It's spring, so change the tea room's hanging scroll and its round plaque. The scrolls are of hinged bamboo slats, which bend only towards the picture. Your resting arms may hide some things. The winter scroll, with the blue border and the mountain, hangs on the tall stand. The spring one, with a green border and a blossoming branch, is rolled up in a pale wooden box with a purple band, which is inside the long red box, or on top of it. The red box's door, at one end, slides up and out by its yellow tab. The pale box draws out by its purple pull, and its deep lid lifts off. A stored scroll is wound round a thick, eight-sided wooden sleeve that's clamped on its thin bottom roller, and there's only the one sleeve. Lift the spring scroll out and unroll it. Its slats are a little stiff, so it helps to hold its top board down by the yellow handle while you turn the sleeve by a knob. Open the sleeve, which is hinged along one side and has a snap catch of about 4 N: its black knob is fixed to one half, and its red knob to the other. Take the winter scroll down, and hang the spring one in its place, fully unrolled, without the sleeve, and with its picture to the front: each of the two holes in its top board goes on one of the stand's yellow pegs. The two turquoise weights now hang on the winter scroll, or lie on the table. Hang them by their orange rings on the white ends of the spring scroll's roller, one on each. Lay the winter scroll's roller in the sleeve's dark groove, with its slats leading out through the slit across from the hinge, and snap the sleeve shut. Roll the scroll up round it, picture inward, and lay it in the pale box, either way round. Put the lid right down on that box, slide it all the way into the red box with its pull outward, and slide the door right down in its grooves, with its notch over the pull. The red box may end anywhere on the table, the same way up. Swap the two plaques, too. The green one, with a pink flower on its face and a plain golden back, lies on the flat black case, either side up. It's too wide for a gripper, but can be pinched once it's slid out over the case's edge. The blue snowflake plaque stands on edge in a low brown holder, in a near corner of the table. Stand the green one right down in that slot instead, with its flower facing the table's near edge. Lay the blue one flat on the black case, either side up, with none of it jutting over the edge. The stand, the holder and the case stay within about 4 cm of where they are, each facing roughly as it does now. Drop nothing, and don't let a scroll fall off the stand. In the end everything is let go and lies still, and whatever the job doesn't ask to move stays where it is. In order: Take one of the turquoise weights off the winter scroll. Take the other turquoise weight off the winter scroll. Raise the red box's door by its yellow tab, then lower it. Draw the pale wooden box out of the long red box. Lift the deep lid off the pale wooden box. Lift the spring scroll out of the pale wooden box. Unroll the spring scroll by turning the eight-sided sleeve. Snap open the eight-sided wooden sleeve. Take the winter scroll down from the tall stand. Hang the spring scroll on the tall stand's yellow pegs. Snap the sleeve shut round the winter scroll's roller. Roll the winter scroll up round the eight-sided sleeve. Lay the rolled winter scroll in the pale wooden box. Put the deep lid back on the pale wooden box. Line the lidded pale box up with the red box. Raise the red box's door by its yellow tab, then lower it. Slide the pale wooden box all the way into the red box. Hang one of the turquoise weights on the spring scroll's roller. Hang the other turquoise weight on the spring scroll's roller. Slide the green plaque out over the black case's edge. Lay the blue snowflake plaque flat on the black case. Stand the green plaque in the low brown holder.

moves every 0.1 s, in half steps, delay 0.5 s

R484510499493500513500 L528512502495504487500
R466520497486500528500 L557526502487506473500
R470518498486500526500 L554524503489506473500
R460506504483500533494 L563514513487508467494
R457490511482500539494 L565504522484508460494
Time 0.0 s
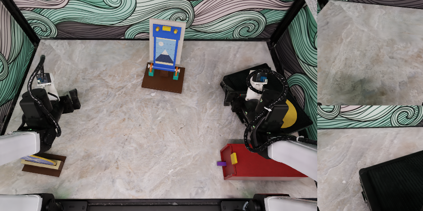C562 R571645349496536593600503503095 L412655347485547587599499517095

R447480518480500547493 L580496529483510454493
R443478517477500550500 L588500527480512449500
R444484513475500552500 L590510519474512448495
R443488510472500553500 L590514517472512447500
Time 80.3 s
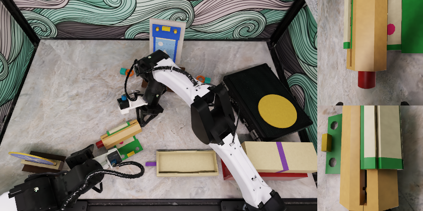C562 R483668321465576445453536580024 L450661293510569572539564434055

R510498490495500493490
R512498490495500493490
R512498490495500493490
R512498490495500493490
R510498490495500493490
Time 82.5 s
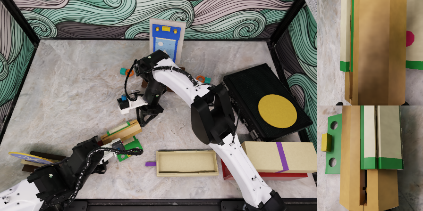C562 R483668321465576445453536580024 L450668302509569572539564433046

R511498488495498495520 L496504497
R511498488495498497520 L498502498
R509498488495498497518
R489478485490502510500
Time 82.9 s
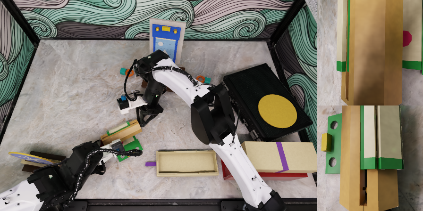C562 R483668321466577446454537581024 L450668302510569572538564433024

R478470487488504516500
R478468487488504516500
R479452512501504523500 L502510488487500495490
R484438538515504528500 L508518479474500488490
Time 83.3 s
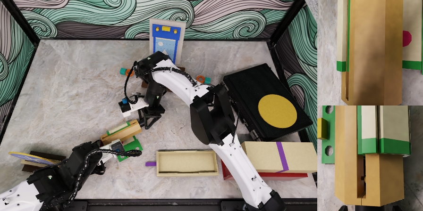C562 R488672321475581447455539581043 L450669302511569572538564433024

R487440540515504526500 L508518479472500488490
R488430547530502533500 L508516481463502482490
R485422550541502539500 L506512483454504478490
R478426548554500546500 L506510483447506472490
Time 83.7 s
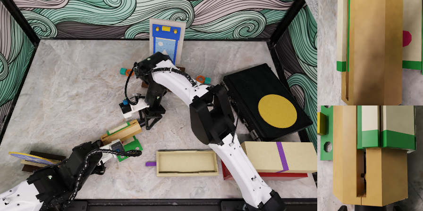C562 R487671321473580447454537580043 L450669302511569572538564433024

R461440567570500554500 L508508483445510472490
R456458575578500557500 L510508482445512472490
R453468580582500558500 L510506480447514472490
R447466585584500558500 L510504480447514470490
